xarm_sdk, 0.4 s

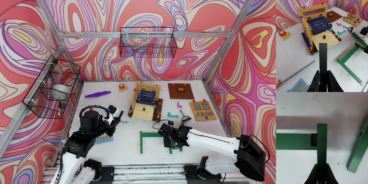R 158 -133 65, 24 0 -97, -2 -100 0, 14. L 216 172 258, 65 -56 -52, -65 -76 1, 12. Camera -119 63 905, 63 -1 -77, -2 -100 -1
right.set_servo_cartesian([157.7, -133.2, 64.7, -179.7, -14.0, -1.0])
right.set_gripper_position(127)
left.set_servo_cartesian([216.5, 172.0, 258.0, 178.6, -58.7, -39.0])
left.set_gripper_position(108)

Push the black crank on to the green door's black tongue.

right.set_servo_cartesian([159.4, -124.8, 76.7, -179.4, -13.5, 10.0])
right.set_gripper_position(0)
left.set_servo_cartesian([216.6, 172.1, 257.9, 178.7, -58.8, -39.0])
left.set_gripper_position(0)
